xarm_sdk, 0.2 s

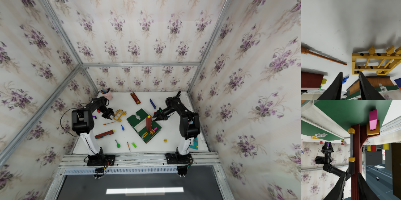R 262 -114 185, -28 84 -46, -95 -31 1, 22. L 357 293 51, -4 -29 -96, 85 -51 12, 31. Camera -128 -71 883, 65 -1 -76, -2 -100 0
right.set_servo_cartesian([262.2, -113.8, 185.1, 178.7, 62.7, -72.8])
right.set_gripper_position(226)
left.set_servo_cartesian([357.2, 292.6, 50.7, 173.0, 15.8, 57.2])
left.set_gripper_position(317)

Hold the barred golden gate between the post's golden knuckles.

right.set_servo_cartesian([262.0, -113.9, 184.8, 178.7, 62.7, -72.7])
right.set_gripper_position(219)
left.set_servo_cartesian([363.4, 284.3, 27.3, 172.5, 15.3, 58.0])
left.set_gripper_position(314)
